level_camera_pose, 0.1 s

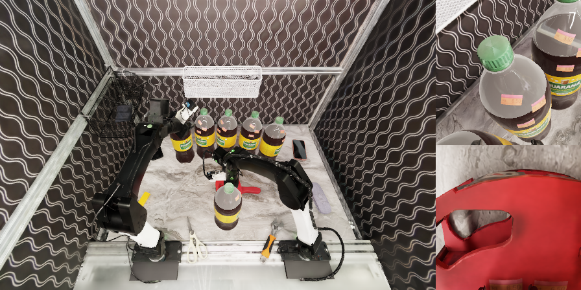R 63 825 407, 0 100 1, 9 0 100, 30. L -118 547 561, 48 53 69, 69 26 -68, 34. Camera 884, 0 78 62, 100 0 0
R516706352500600501509500600030 L470637390548553569569526432034

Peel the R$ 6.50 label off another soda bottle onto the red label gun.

R516707352500600500509500600029 L471639391548555568569525432033
